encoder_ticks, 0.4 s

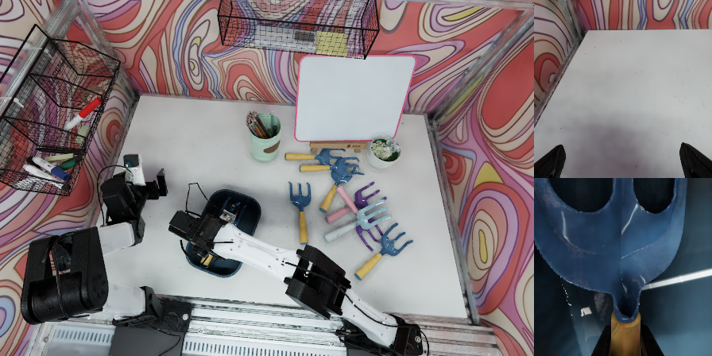R joints 69 142 120 -60 6 90, 201 169 21, 16 10 -98, -37 -92 -16, 21. L joints 18 92 24 43 10 9, 382 402 86, 89 13 -43, 12 -99 -6, 92. Camera 35 18 857, 42 2 -90, 9 -100 2
2831,3659,3415,1366,2114,3078,21,2255,3097,2323,2536,2158,2147,92

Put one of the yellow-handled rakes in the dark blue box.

2828,3643,3382,1413,2111,3075,38,2255,3097,2323,2536,2158,2147,92
